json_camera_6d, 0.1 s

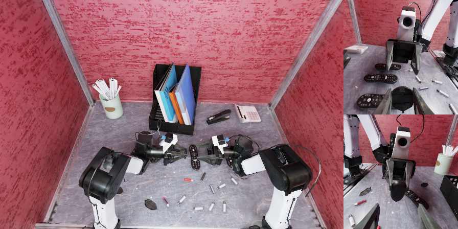R 124 163 844, -100 -1 0, 1 -77 64, 57. L 53 166 844, 100 3 9, 4 69 -72, 33. Camera 910, 1 -65 -76
{"right": {"position": [0.124, 0.163, 0.844], "rotation": [0.012, -0.638, -0.770, 0.008, -0.770, 0.638], "gripper": 0.057}, "left": {"position": [0.053, 0.166, 0.844], "rotation": [0.087, -0.724, -0.685, 0.042, 0.689, -0.723], "gripper": 0.033}}

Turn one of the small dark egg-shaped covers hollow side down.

{"right": {"position": [0.121, 0.163, 0.846], "rotation": [0.009, -0.644, -0.765, -0.006, -0.765, 0.644], "gripper": 0.056}, "left": {"position": [0.060, 0.143, 0.825], "rotation": [0.010, -0.643, -0.766, 0.010, 0.766, -0.643], "gripper": 0.001}}
